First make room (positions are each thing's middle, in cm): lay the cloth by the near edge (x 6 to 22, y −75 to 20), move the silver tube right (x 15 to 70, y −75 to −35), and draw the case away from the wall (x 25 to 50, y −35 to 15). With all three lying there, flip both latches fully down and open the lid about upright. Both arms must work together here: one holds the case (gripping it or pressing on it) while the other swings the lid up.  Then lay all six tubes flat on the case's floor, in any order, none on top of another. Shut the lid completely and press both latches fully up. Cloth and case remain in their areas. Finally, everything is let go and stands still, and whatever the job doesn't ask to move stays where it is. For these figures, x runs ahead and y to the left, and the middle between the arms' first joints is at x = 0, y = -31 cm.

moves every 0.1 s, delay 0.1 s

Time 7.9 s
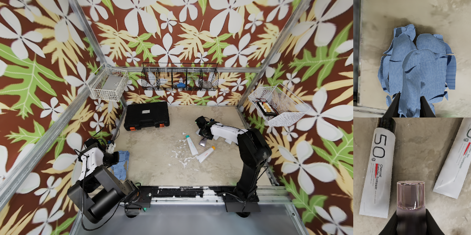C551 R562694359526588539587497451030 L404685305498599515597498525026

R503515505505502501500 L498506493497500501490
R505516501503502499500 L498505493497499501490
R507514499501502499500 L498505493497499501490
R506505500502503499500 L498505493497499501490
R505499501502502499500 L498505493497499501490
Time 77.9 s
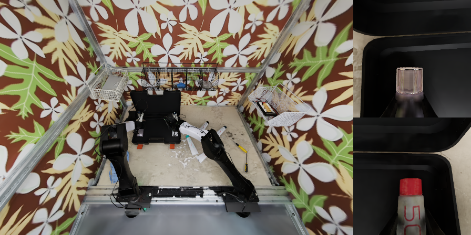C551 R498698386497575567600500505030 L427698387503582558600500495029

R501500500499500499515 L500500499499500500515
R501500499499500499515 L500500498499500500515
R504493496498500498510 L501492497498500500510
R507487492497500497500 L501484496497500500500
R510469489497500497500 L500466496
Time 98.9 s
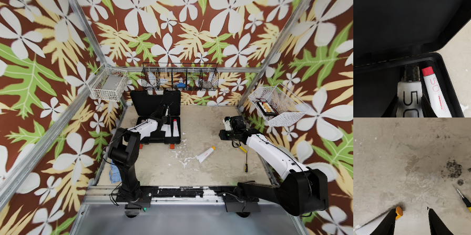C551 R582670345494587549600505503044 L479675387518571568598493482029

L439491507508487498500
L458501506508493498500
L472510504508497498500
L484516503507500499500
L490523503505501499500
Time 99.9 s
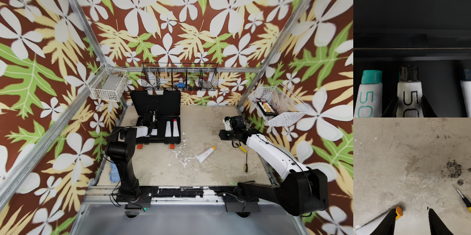C551 R582670345494587549600505503044 L456693388508569572600492497029

L498513499501500500500
L498505499
L498500500
L498499499
L498499499
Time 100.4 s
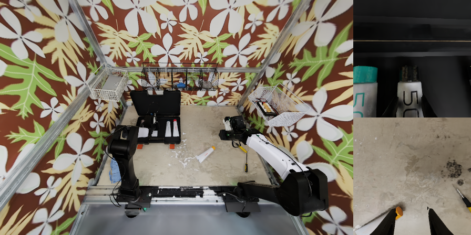C551 R582670345494587549600505503044 L456697388508568572600492496029

L498499499
L498500498
L498500499
L498499499
hold
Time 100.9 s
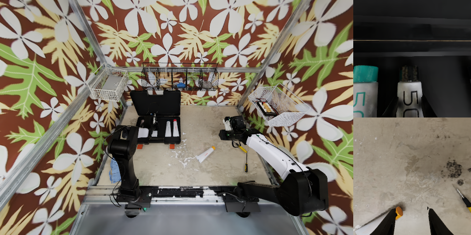C551 R582670345494587549600505503044 L455697388508568573600492496029

hold
hold
hold
R509500494497500499500 L500500498499500500516
R518500488494499499500 L500501498499500500516
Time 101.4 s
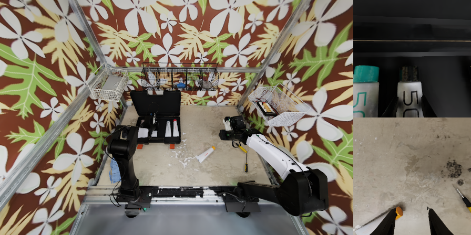C551 R582670345494587549600505503044 L455697388508568573600492496031

R536499480491498498500 L500494495497500500510
R547495474489497498500 L500486493496500500500
R547494475490497498500 L500468492495500500500
R540494479491496499500 L500452494496500500500
R524497485494495500500 L507438496498501501512
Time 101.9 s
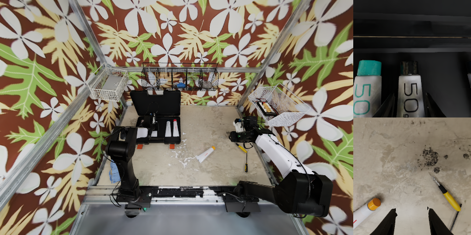C551 R600670339499591540600502497044 L455694385508571570600492497044

R513498490495495500500 L513432496499503501512
R502498495497495501500 L537453481495509504507
R498497498498496501500 L559476467492514506500
R498497499498497501500 L574498454488518508500
R498497499498498501500 L574507450487518509500
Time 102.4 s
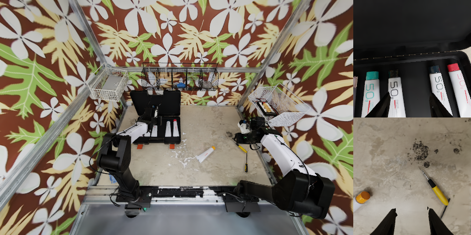C551 R606670336499593537600501499044 L467674382514570570599494486055

R498497499498498501500 L566507450487516510500
R498498499 L563504452489516510500
R498499499 L564500455490516510500
R498500499 L565499457491515509500
L564503457490515510500
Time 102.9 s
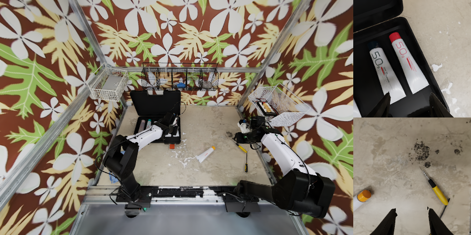C551 R606669336498593536600502500044 L498676363524581554591500459055

L562513455488515511500
L560520452486514513500
L559521452486514513500
L558519452486514513500
L557519452487515514500
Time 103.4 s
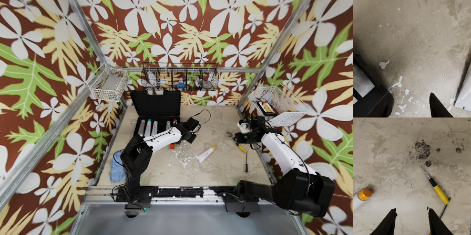C551 R605669335498593535600502501044 L528678346529588538577502436055

L556519452487515513500
L556519452487515513500
L546517460488512511500
L536513468490509510500
L519510478493505508500
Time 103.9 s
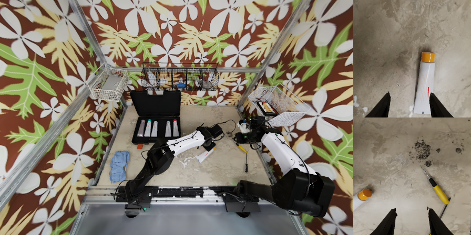C551 R605669335498593535600502501044 L556681332528593523561501421056

L510507487496503506500
L500508491497501505500
L497508492497501505500
L496510493497500505500
L496510493497500505500
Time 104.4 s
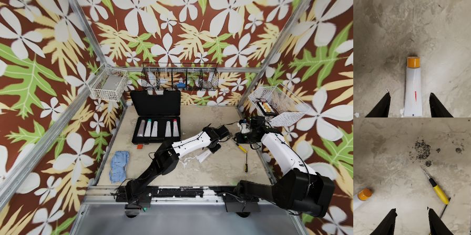C551 R605669335498593535600502501044 L561681329527594520558500419056

L497509494498500504500
L498509494498500504500
L498508495498500504500
L499506496498500503500
L499503496
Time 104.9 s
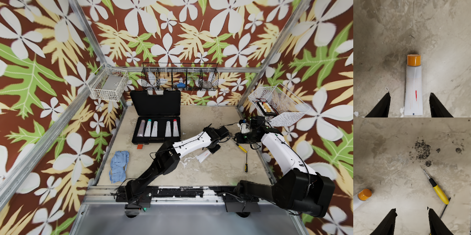C551 R605669335498593535600502501044 L561683329524595518558501419056

L499500497
hold
hold
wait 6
L504505501501500498500
L508511502502500497500
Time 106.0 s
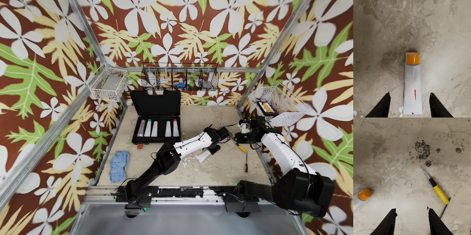C551 R605669335498593535600502501044 L560684328523596517558501419056

L510521502502500497500
L513525502502500497500
L512528502
L509532503
L505533503500500500500
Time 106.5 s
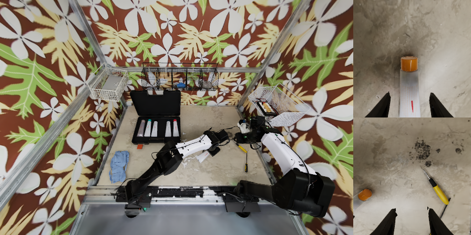C551 R606669335498593536600502501044 L562690327525595518558500418056

L504530503
L503522503500500501500
L502517503
L501513502
L501511502
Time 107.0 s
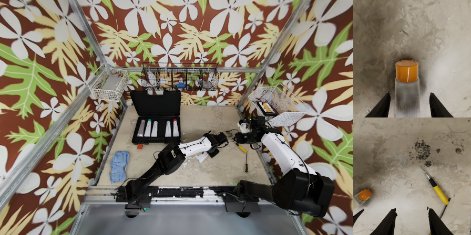C551 R606669336498593536600502501044 L563697328524595518558500418056

L500511502
L500511502
L499511502
L499511501
L499510501
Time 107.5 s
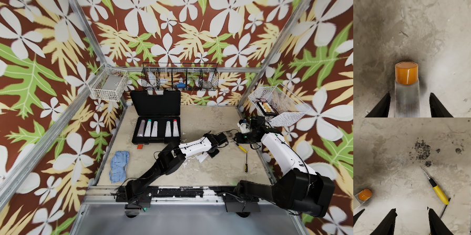C551 R606669336498593536600502501044 L563698328525595518558500418056

L499507501
L500503501
hold
hold
L500499502
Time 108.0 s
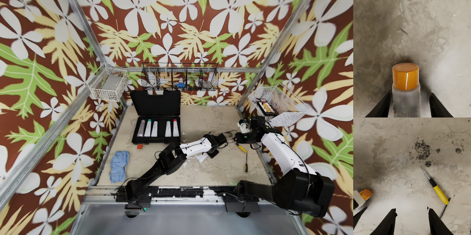C551 R606669336498593536600502501044 L563700328524596517558500418056

hold
L500499501500500500468
L500499500500500500468
L500499500500500500483
L500499500500500500494
L500499501500500500494
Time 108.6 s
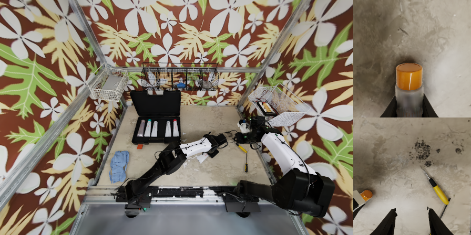C551 R606669336498593536600502501044 L563700328524596517558500418030

L500499500500500500494
L500499500500500500504
L499499499
L495490497499500502500
L490481495499500503500
L484460492498500503500
L480440490499500503500
R500500501501500501500 L479419494500499500500
R499499502 L483400500503498495500
